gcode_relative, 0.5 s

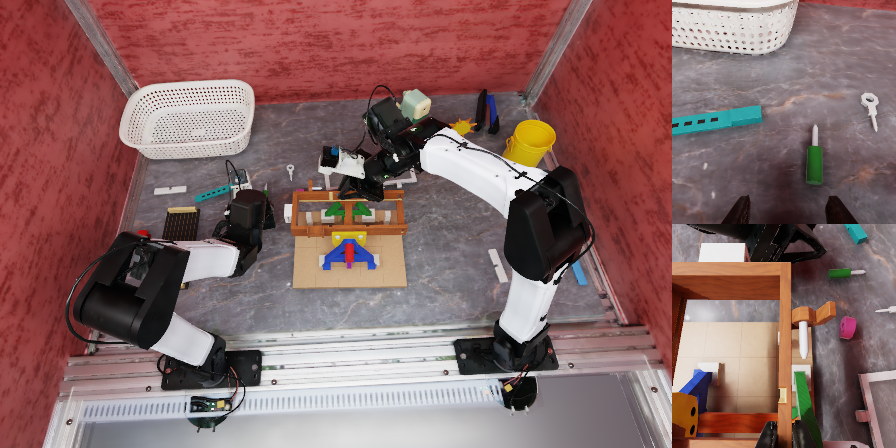R 326 13 149, 4 65 -76, 100 -5 1, 7. L 370 232 63, 85 12 -51, 15 -99 2, 43. Camera -133 34 831, 49 0 -87, -5 -100 -2

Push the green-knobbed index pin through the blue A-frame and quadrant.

T1 G91 G1 X0.0 Y0.0 Z0.0 A0.0 B0.0 C0.0 S0.0
T2 G91 G1 X-0.7 Y-8.3 Z-19.3 A1.3 B1.0 C-2.6 S43.4
